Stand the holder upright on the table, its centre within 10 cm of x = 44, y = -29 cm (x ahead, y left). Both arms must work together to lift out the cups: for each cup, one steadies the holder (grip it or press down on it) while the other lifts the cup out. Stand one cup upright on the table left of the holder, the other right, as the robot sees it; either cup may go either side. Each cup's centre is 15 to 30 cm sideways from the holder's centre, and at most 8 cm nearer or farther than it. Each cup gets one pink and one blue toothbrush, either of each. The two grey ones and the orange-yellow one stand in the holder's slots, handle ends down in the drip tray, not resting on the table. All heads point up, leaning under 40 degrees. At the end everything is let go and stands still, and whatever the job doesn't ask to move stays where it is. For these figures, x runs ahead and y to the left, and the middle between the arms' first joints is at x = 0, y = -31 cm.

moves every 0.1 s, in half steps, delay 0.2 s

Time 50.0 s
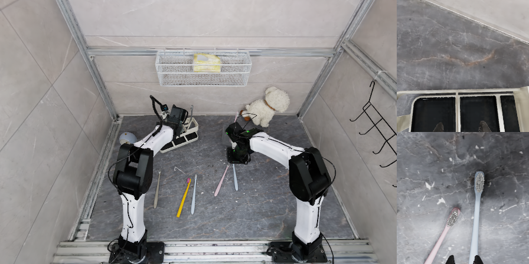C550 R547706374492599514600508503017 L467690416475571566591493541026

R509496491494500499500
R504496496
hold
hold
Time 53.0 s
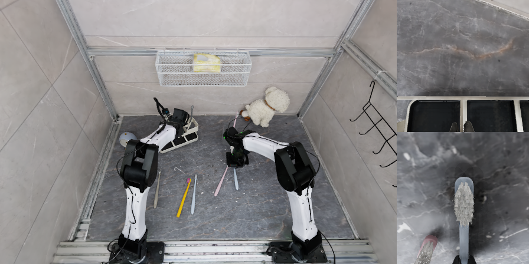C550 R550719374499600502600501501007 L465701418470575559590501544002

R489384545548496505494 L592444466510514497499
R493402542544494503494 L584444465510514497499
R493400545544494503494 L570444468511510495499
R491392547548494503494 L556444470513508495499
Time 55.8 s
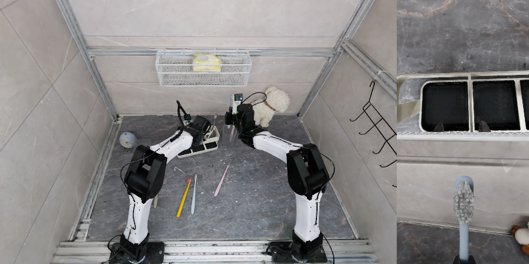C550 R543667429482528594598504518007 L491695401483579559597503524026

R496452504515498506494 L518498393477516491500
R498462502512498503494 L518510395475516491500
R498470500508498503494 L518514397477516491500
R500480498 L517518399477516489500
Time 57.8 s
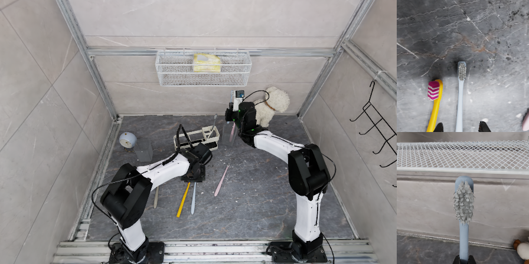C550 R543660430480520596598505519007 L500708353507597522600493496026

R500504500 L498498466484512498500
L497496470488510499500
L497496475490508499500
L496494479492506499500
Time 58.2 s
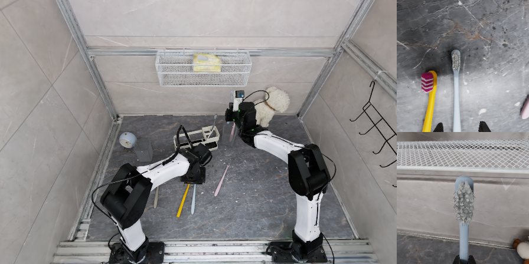C550 R543661430480520596598505519007 L500708350510598517599492492026

L496494481494504499500
L494494483494504501500
L494494483494504501500
L496494485
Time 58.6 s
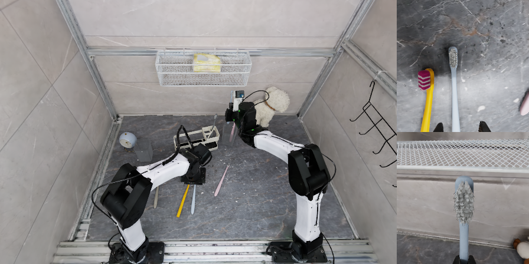C550 R543661430480520596598505519007 L501708349511598515599491490026

L497494490
L498492496
L500492498
L502496500
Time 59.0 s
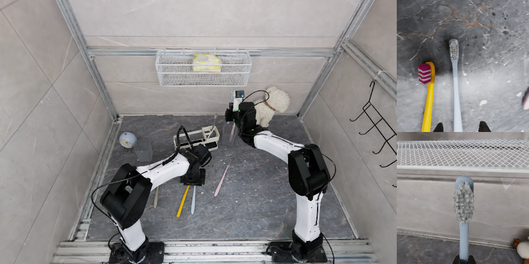C550 R543661430480520596598505519007 L500708347510599513599491489026

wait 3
R498512498502500500494 L502520504496498504500
R498524496504500502494 L499540506491498507500
R497554490 L499562508487496511500
R496584485 L499576508482496514500
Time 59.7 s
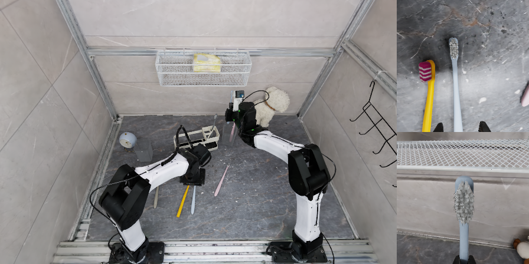C550 R543661430480520596598505519007 L500708347510599512599491489026

R495578487 L503556512489496509500
R493584489 L504542517493496507500
R493596489 L504536517493496505500
R493594489 L504532517495496506500
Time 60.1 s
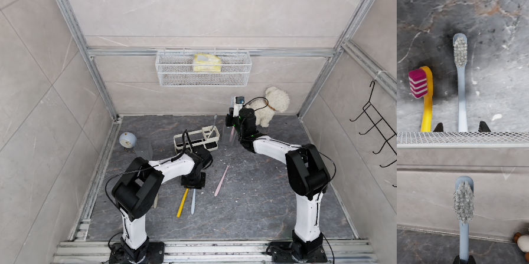C550 R544667428480519596598505520007 L499717346503600504599497489026

R491604489 L501532512493496505500
R491596487496502500494 L499528510495496506500
R491584487 L501522510498496504500
R492582485494502497494 L499518508
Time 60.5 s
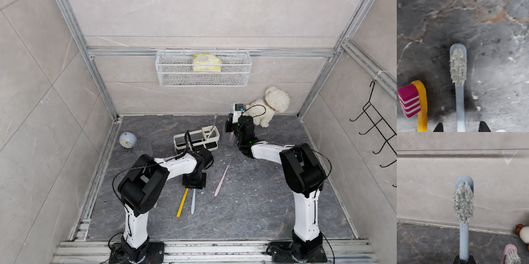C550 R544677427480518596598505520007 L500721347501600501599499490026

R491568489 L499514508
R493554489 L499512508
R495548491 L499512506
R495548491 L499512506
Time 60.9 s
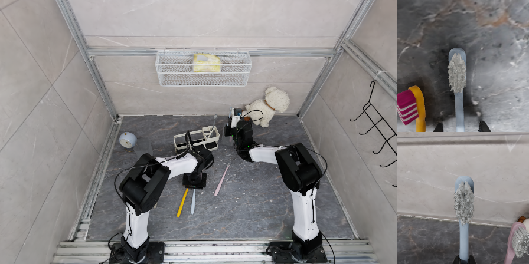C550 R543682426480519596598505519007 L500722347501600501599499490026

R495550491494500499520 L497512506498496502475
R495552491492500497520 L496506504498496502475
R501546472490502497516 L494476503506498503491
R505536452488502497500 L494446501512498503495
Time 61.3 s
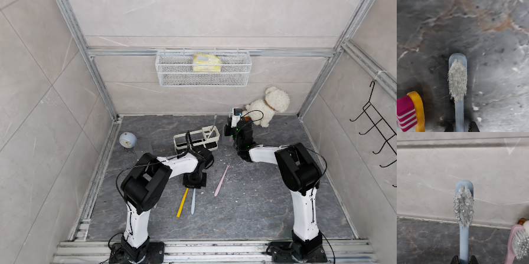C550 R543682426480517596598505519018 L500723348500600500600500491008

R506524432482504500500 L483420510522498502495
R504492424481508504500 L475396521532498500495
R503476420479510506500 L471388529538498500495
R504478442483508504500 L474422519528500503495
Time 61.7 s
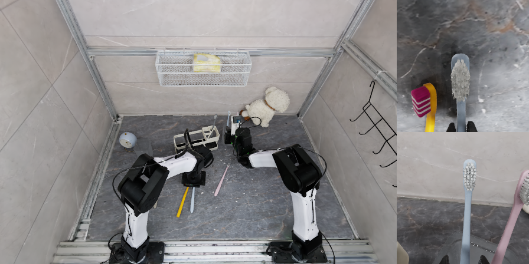C550 R544691418481527595598504518026 L498718349500600505600500492007

R494496443477510504500 L462440520526500505495
R483516438472512501500 L451444525526500505495
R470528422464512500500 L440432534532500504495
R479518435470510501500 L451440527526502503495
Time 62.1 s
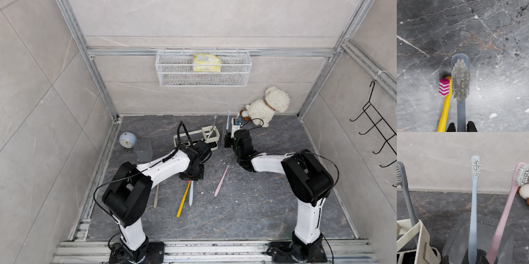C550 R542688409483533593599508515026 L496705353502598520600499493007

R483514440470512501500 L452442531528504503495
R480508441470514503500 L452446533530504503495
R471504436468514502500 L443440540534502504495
R474490449475510503500 L456448533530502503495
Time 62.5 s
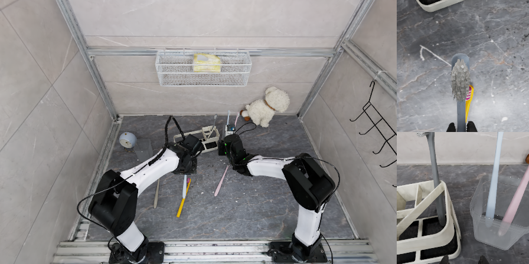C550 R536694398485548586599510511026 L489696358502595531600499494007

R474488445475510503500 L456444537532504502495
R476492443473514503500 L454444537532504502495
R467494434470514503500 L443436544536502502495
R474492447476512501500 L460442536530504501495
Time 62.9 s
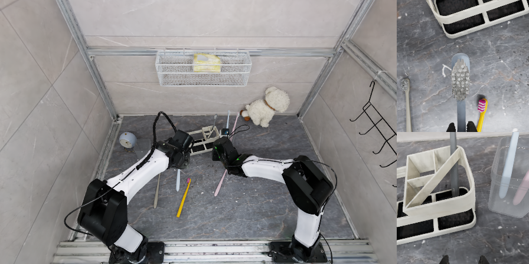C550 R529697390486559580599512508026 L483690363502591542600500495007

R476502443474512499500 L462440538532504502495
R481514439468514496500 L459440540534504502495
R471520432464514496500 L449430545538502500495
R478524443470510495500 L462440536532504500495
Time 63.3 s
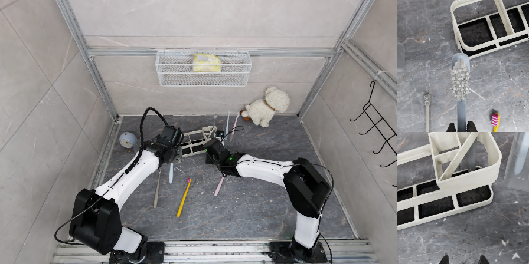C550 R521695381487568572599516503026 L474682370502584554600500496007

R481534435466510494500 L468436537534506498495
R481538432462510494500 L468434539534508498495
R468534428460510496500 L459426544539506496495
R475526437468506496500 L470434535534506498495
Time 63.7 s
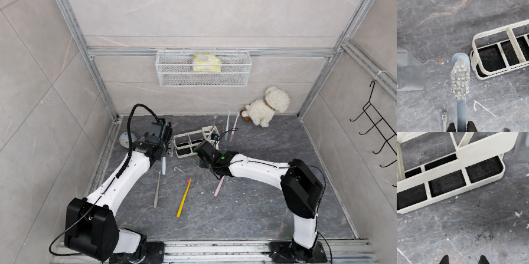C550 R514696374489576564598518497026 L465675376501577564600501498007

R477528433466506494500 L474430537536508498495
R480532431464508494500 L471428541538508498495
R468532426460510494500 L458420548543506497495
R477528433466506494500 L468428539538506498495
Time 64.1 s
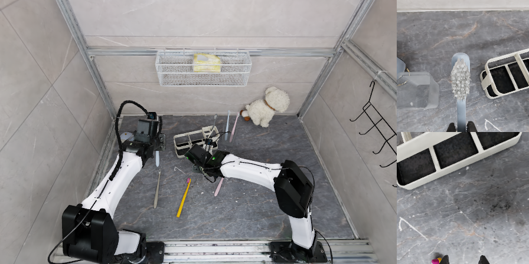C550 R507698365488584553598519492026 L458667382501568573600500499007

R480526429465506492500 L467430543542508499495
R484526430463508492500 L465432546544508499495
R474526429461508492500 L450430553548506499495
R485526436467506492500 L465438544540506500495
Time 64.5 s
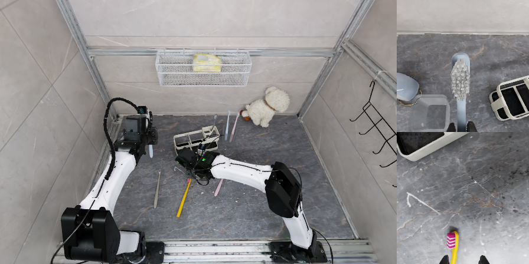C550 R499701357488590541597519487026 L450661388500558582600499501007

R489526434461506490500 L465456546542508501495
R493524437459506489500 L464476548542508501495
R488520444461506492500 L461486546542506503495
R496520445461504492500 L465488540542504503495
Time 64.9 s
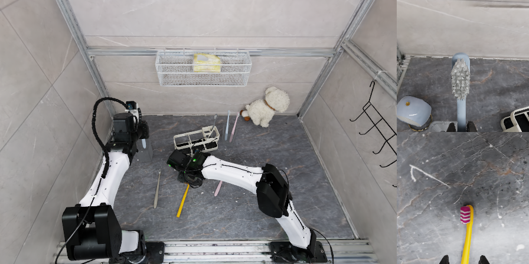C550 R492703350487595529597518482026 L441656394499544590600497502007

R506518450463504490500 L480476534542506503495
R509516459465504490500 L487470527540506502495
R512514463469504490500 L489468523538506504495
R518514468473504489500 L492470515532504504495
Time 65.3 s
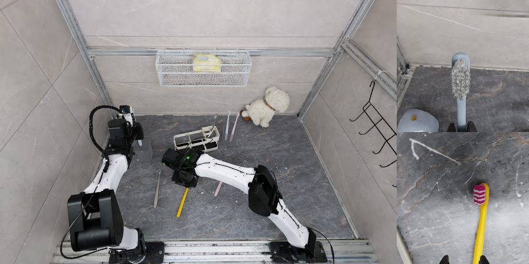C550 R487704346486598517596518478026 L434661399498536593600496504007

R521512474479502488500 L497474512526504503495
R522512480485502488500 L497476510520504502495
R524510485489502489500 L497482510516504502495
R524510487491502489500 L495488509514504502495
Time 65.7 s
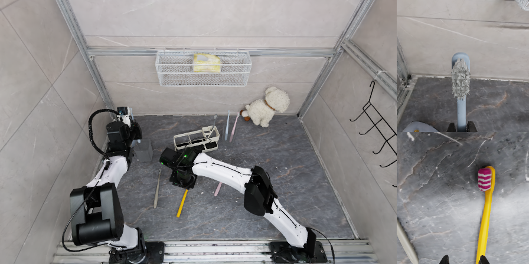C550 R485704343485599507596517476026 L431661402497527596600496504007

R523508489493500489500 L497490508512504501495
R523510489493500489500 L500486504512504501495
R521508490493500489500 L504482502512506501495
R517508494495500491500 L506480501512506501495
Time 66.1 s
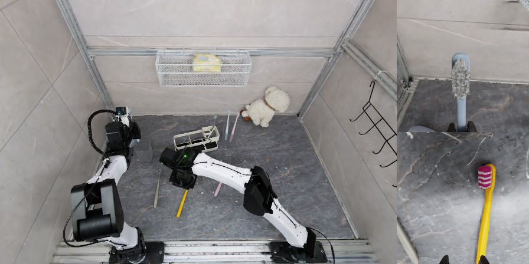C550 R485704342485599506596516475026 L429662404497525597600496504007

R510506497496500496500 L508482501512504501495
R504502500 L508484501510504501495
L508484501510504501495
L508488501508504501495
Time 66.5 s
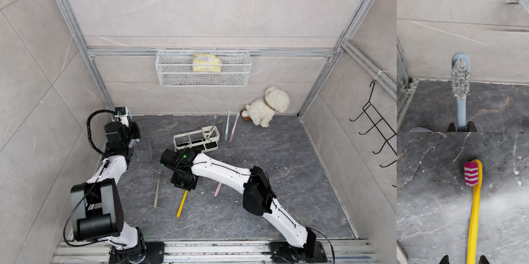C550 R487706341489599503596511475026 L429661404498524597600496504007

R502498504 L506490501506504501495
L504494500
L502496500
hold
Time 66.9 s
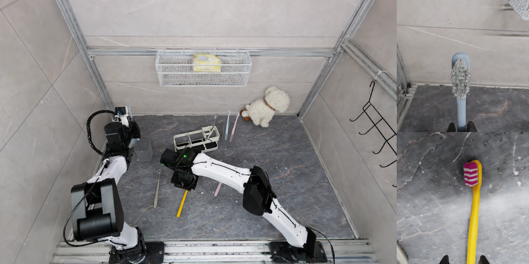C550 R488706341489599503596511475026 L429660404499520598600496502007

hold
hold
hold
hold
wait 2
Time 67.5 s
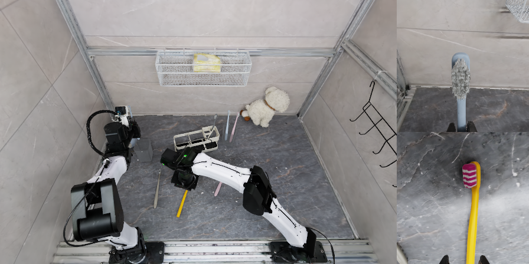C550 R488706341489599503596511474026 L430659404500519598600496501007

R498496500
R498496500
R498496500
R498496500
R498496500
R498496500
R498496500
R498496500
R498496500
R498496500
R498496500
R500516502498500498500 L500510498504498502495
R502536504497502494500 L500520496508498503495
R503556506495502491500 L501546492508498503495
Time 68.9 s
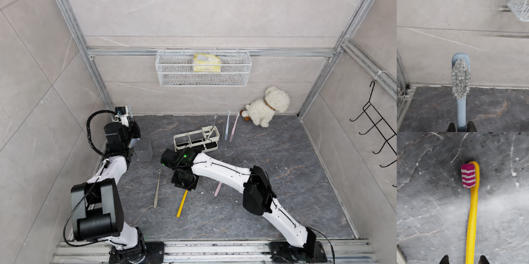C550 R488706341490599503596511474026 L430660404500520598600496501007

R505576509493504487500 L501560492510500503495
R507574507493504487500 L500544496512500503495
R507568509495504489500 L501540494512498503495
R507556511495504491500 L501534494515500506495
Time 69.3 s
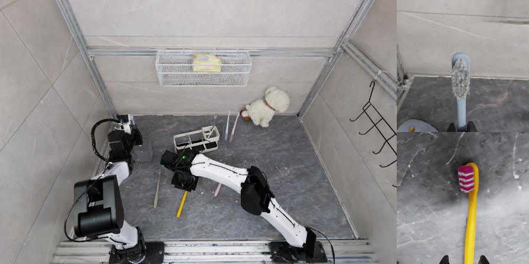C550 R488711341492600501596508474026 L430671401500522597600495501007

R505546511497504494500 L500524496515500506495
R505548509497504494500 L500534496512500503495
R507546507497504492500 L500532496512500503495
R505538507497502494500 L500528496510500503495
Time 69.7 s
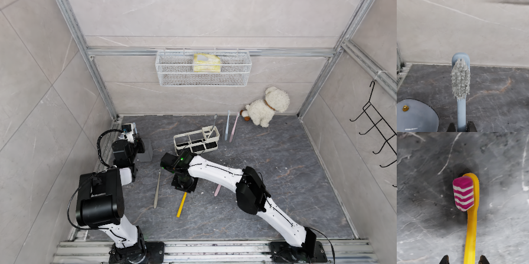C550 R488716342495600500596505473026 L431682399500523597600495501007

R506534505497502494500 L500526498508500503495
R508528505497502494500 L500504502508500503495
R508526505498502496500 L500490504510500503495
R508526503497502494500 L500484504508500503495
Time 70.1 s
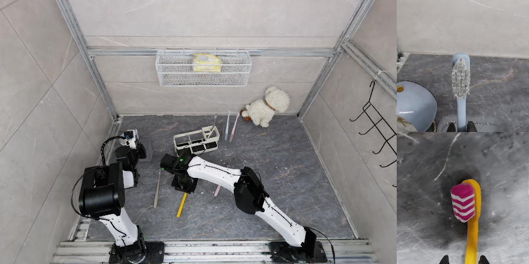C550 R488718343496600500596504473026 L431690397500524597600495502007

R510526501497502494500 L500488504506500503495
R510524501497502494474 L500494502504500502521
R512518499499502494474 L500494502504500502521
R510480503507500495491 L500492482500500502516
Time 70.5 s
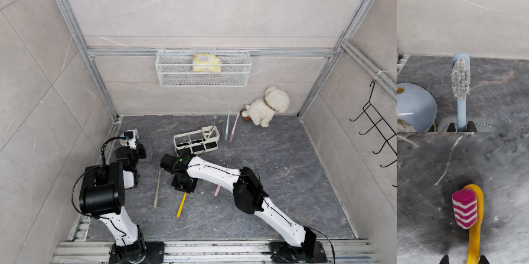C550 R488720343496600499596503473018 L431690398500522598600495502009

R511452505515496494493 L502492464496500502500
R514424516527492493493 L502496442486500500500
R511400527539490496493 L505494434480502502500
R506386533542488501493 L507500438476502501500
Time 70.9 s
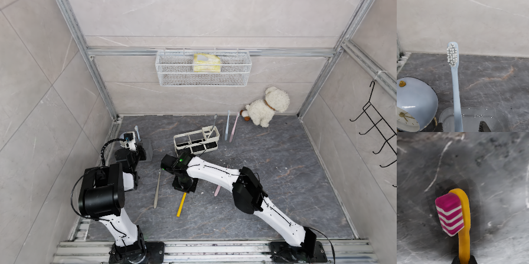C550 R490720344499600500596501473009 L431690394499523597600495502026

R505372541546484503493 L515524437466502500500
R507370543546484503493 L523544436456502499500
R509382543544484501493 L525550438454502499500
R512390552544484501493 L529552441454500499500
